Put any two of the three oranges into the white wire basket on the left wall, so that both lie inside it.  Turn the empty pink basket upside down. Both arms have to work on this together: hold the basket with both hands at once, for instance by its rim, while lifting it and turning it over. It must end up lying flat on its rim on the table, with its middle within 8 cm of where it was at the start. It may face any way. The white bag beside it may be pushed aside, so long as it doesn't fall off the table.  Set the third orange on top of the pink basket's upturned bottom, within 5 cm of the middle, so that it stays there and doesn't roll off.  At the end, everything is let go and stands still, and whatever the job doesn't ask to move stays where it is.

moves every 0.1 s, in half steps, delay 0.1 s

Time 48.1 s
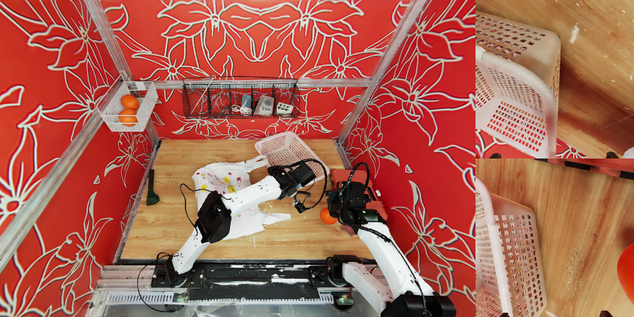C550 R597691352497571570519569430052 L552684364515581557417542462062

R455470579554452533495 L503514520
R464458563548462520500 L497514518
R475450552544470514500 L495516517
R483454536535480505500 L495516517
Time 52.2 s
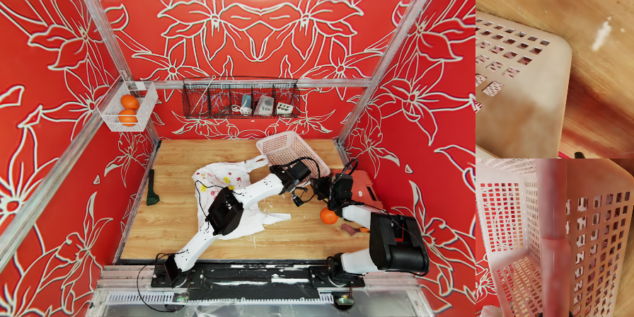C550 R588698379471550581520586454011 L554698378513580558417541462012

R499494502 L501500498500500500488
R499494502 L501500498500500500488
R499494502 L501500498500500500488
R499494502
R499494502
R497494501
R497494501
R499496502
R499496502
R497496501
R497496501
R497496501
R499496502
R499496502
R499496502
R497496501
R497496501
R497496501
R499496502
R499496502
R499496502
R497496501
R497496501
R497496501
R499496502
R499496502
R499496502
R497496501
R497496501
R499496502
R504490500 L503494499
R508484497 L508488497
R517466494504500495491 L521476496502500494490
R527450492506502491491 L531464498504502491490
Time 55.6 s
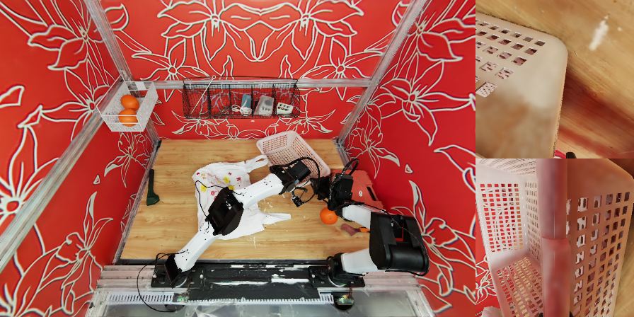C550 R588697378471550581520587454010 L555698378512580559417541462012

R542426491511506479491 L548454504509506478490
R549410490513508468491 L557450508513508468490
R551406492515510458491 L565458511515510458490
R548400494517512453491 L566458512515512452490
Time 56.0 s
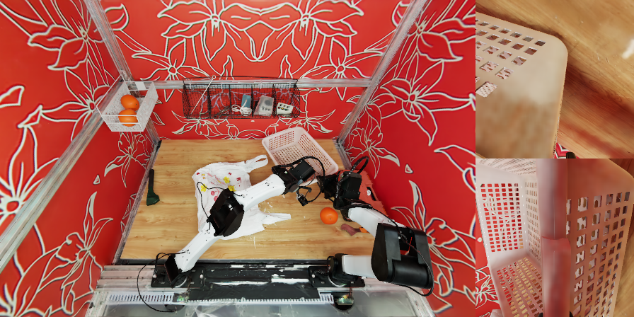C550 R596689377480550584529585457010 L563693377524575561422552467012

R543400496517510448491 L568458513515512448490
R541400495516512444491 L571462516514512443490
R536400495513512441491 L572462514513512441490
R531400493512512438491 L572462514512512438490
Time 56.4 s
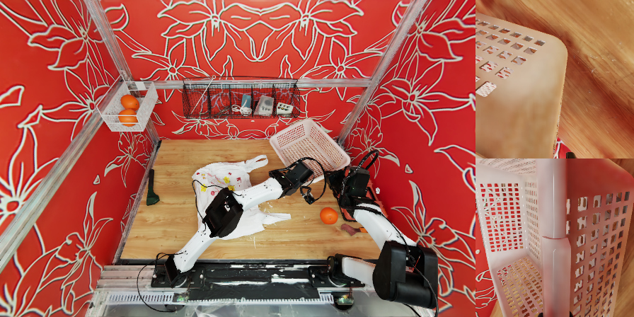C550 R602678376496548588549578460010 L572691378545563564437573473012

R525396491511510435491 L574456508511512435490
R520394487511510431491 L576454505511512431490
R514394482508508428491 L581452498506510427490
R511398479503506424491 L584454489503510424490
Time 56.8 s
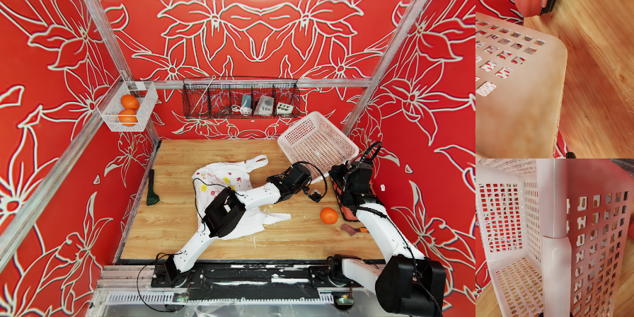C550 R606666376513543589569561461010 L581687380563544564461589478012

R506408474496506421491 L586458481496508419490
R499420470490504418491 L582464473490504418490
R490430466484502418491 L578464462485504419490
R483436463481500419491 L572462456485502419490
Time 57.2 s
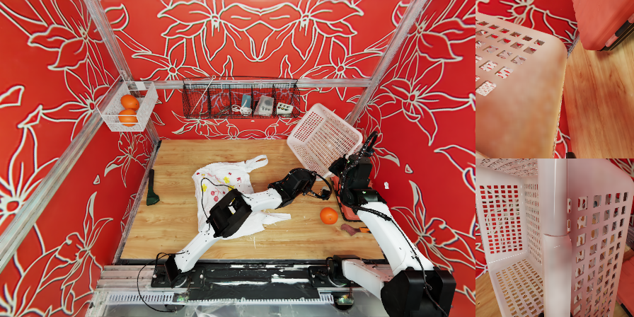C550 R606653375530536588586529459010 L591682378575518563497597475012

R473438461478498420491 L563452452483500420490
R466438460478496422491 L557444450482496422490
R457446461475494423491 L546442450481496423490
R450456463472494424491 L537442450479494425490
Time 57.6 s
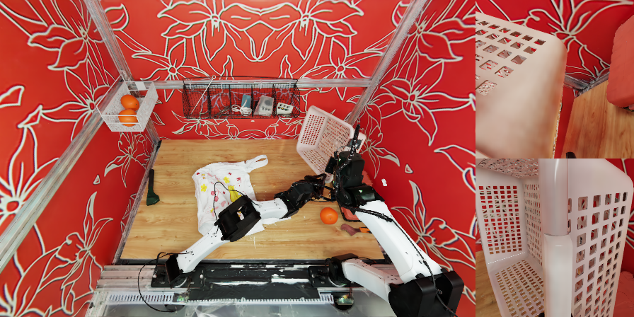C550 R602644372541530586591490461010 L599677372575494565535588467012

R441470465470494425491 L526446452478494426490
R437480470467494426491 L517450457475494427490
R429494478467494428491 L505454465475494427490
R425504483467496428491 L499456471475494429490
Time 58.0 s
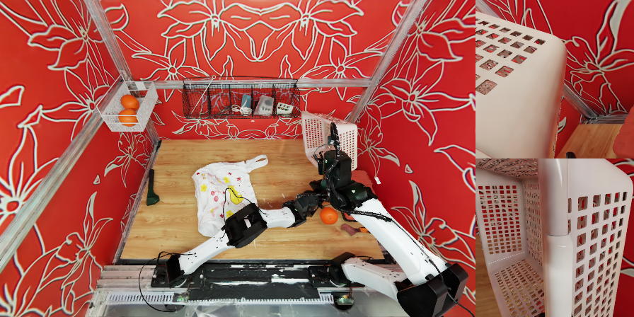C550 R591637370546524585582452469010 L601669366565474571567564462012

R421510487469496427491 L489456480477494430490
R418514490470496425491 L482454486477494430490
R416518499472496426491 L474450496477494430490
R414518504472498424491 L466446504479494429490
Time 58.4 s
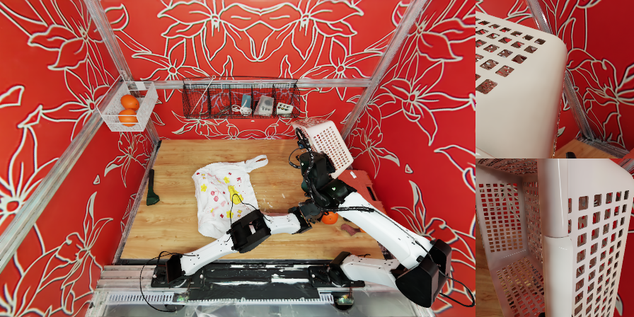C550 R577639371548519585561423483010 L598664364548463579587530461012

R416520511474498425491 L459444511480496432490
R419520515475500427491 L455442516479496433490
R431518515479502435491 L456446517483498441490
R444514516480504442492 L462446519487500447490
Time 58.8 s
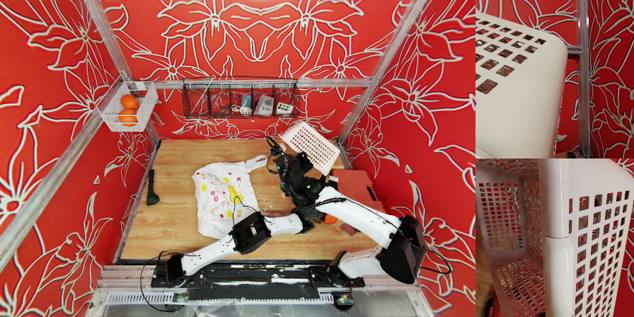C550 R562643376548514587533406497010 L590659368530460587594495466012

R461508510486504454492 L471452512492502460490
R475502503490506461492 L480454507494502467490
R490496494494508472492 L491460496498504478490
R501490487496510479492 L497462490500504483490
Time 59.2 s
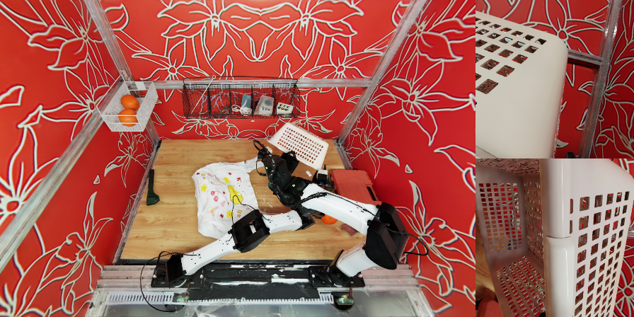C550 R555646380547511587518402503010 L585657372521461590593479469012

R508488486496512483492 L503464488503506488490
R510488485497512486492 L505466487502506490490
R510490485497512486492 L505468487504506491490
R510488485497510486492 L505468487504506491490
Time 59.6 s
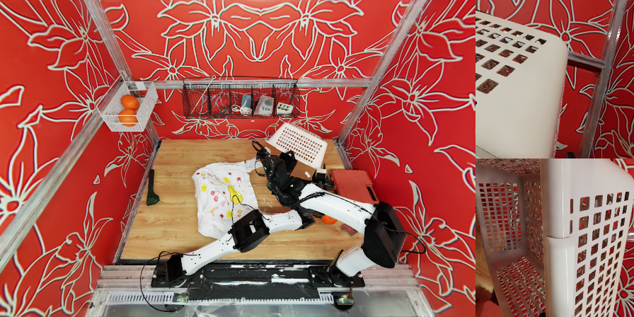C550 R554645380547511587517401503010 L585657372521461590592478469012

R510492485497510486492 L505470487503506493490
R510498487496510488492 L505478489502506494490
R509502489496508490492 L505486493
R508502490497506492492 L503488497
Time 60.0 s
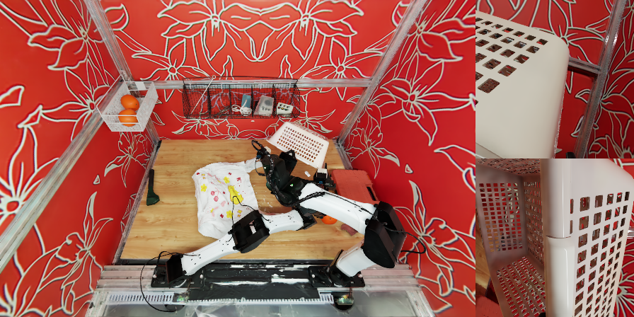C550 R555644379550509586513401503010 L586654371521460589591474467012

R505504493498504495492 L501494503
R504504495 L500496504
R504504495 L500496506
R503504497 L501496503
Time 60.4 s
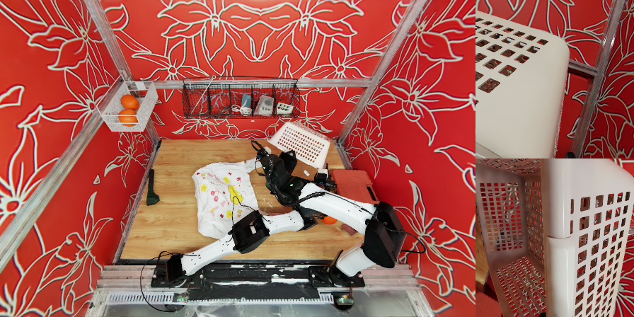C550 R555644378551509585512401503010 L586653370521460589590473466012

R502504496 L501496503
R501504498 L501498503
R501504498 L500498504
L500498504
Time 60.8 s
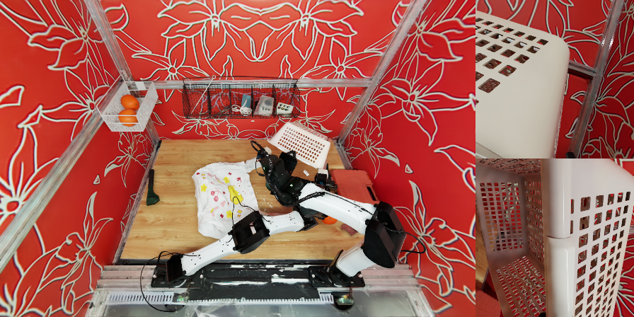C550 R555644378552509585512401503010 L586653369521459589590472466012

L500498504
L500498504502498505540
L500498506502498505540
L500498506501498507533
R512502507 L494500509500494504506
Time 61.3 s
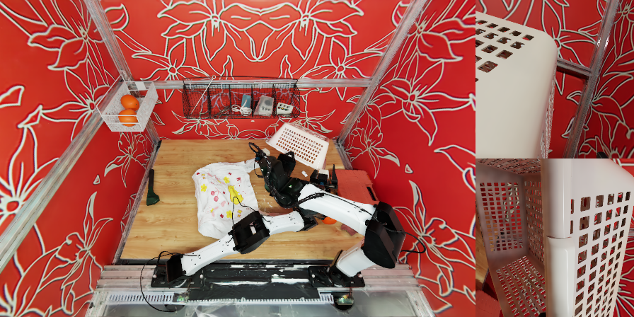C550 R553644377550509586510401504010 L588653369524459588589474463053

R514502508 L490500509498494504500
R510502506 L490500509499494502500
R509502506 L491500507499494502500
R503502503 L491500505
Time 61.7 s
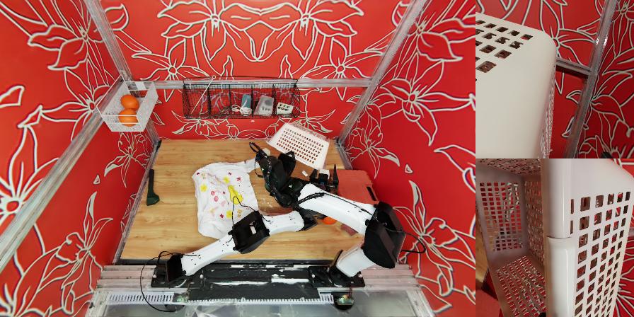C550 R555644377551509585510401504010 L587653369524459588590475464055

L492500503
L495500502
L493502495
L493506486
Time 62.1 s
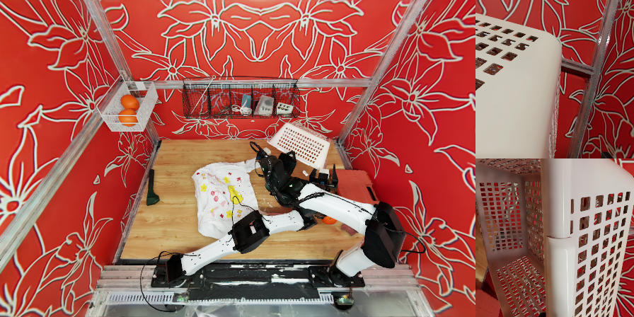C550 R555644378552509585511401503010 L587653370523459588591476465055

L489514468
L486514449
L477510435502500501500
L474504420503502503500
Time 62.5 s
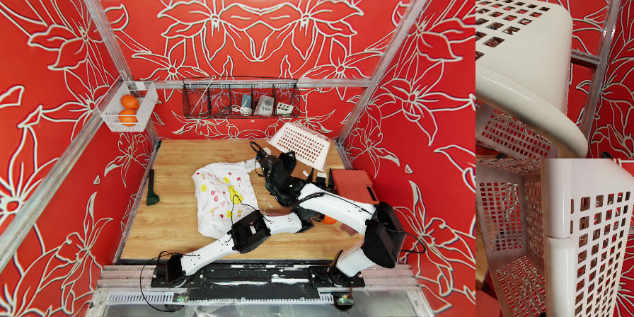C550 R555644378552508585511401503010 L585661367523462590593480468055

L470504421505504515500
L464504429505504524500
L458514440507506542500
L456520443508508555500
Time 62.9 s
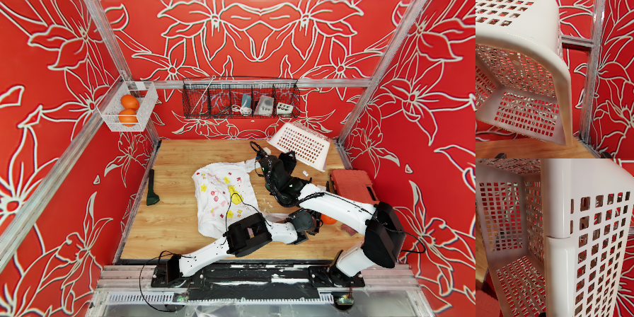C550 R555644378552508585511401503010 L579667357531468590594497467055

L452530442509514568500
L453534436512520578500
L441534433510524575500
L429532435510528571500
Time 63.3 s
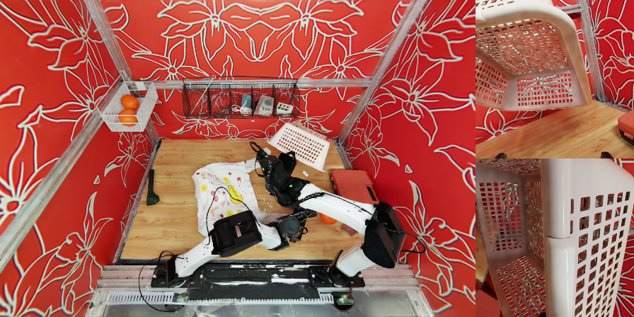C550 R555644378551509585511401503010 L567673350545482587586535463055

L405516442509530551510
L388502451506530533510
L369476462505530509513
L353458475505528489509
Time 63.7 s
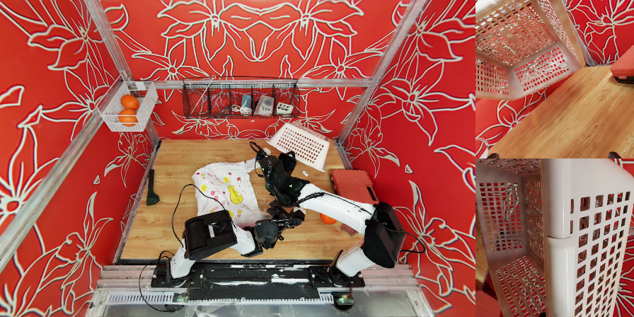C550 R555644378551509585511401504010 L547675342559494580569556453068

R492500493497494497492 L349442478506528474512
R484498485494488493492 L355430476506528464508
R475502477490476487492 L373428472506530464511
R469500470490466483492 L386432471507530466507
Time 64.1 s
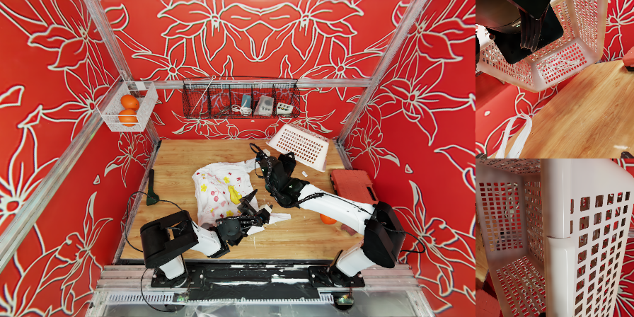C550 R554647377549510587507401508010 L519668342564487576570551450083

R479504478493460484492 L411446470507528473507
R493506495500460489492 L431462472504528480500
R514516519507462494492 L459484473501526487500
R529522535510462497492 L474498479496524494500
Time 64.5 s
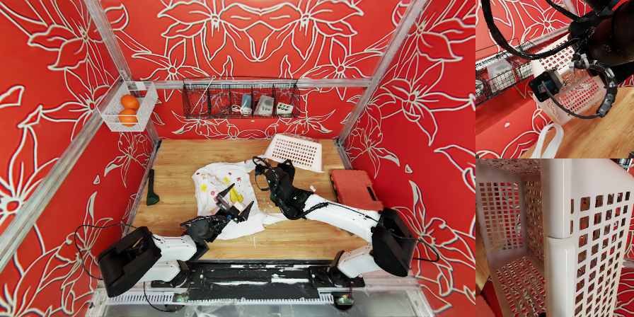C550 R553656375533513593495401516010 L502657341565473571574545449090

R542524545516462504492 L497514481494520500500
R539516548520460508492 L506518485491516501500
R530512542523454512492 L512520487491512501500
R523524539520450508492 L509518493491510501500
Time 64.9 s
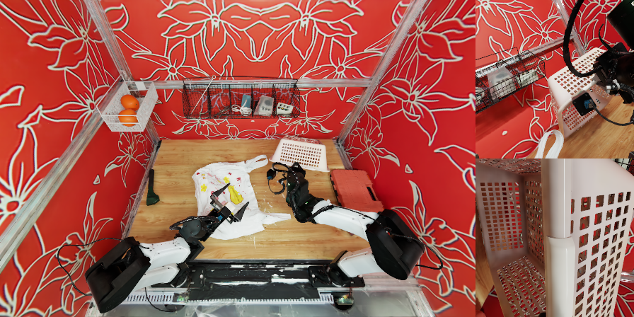C550 R567666382524512596496401513010 L501657339569473567571544445090

R515536528519444506492 L505514493494508500500
R510546519517440505492 L505512493494506498500
R492544503513438501492 L502510494496504498500
R475540492509440499492 L501506498
